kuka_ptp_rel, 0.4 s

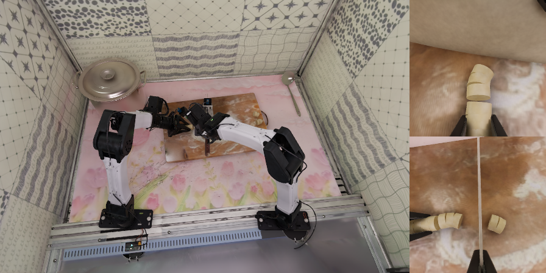R joints 49 111 86 -38 29 42, 363 -5 108, 62 -2 -79, 0 -100 2, 3. L joints -12 119 67 -9 51 53, 401 87 35, 16 -83 -53, -98 -19 0, 23. Camera -185 20 944, 51 -1 -86, 1 -100 2

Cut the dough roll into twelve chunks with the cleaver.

R: PTP_REL {A1 0.80, A2 1.95, A3 2.96, A4 -1.77, A5 0.67, A6 1.17}
R: GRIP(0.0)
L: GRIP(21.9)
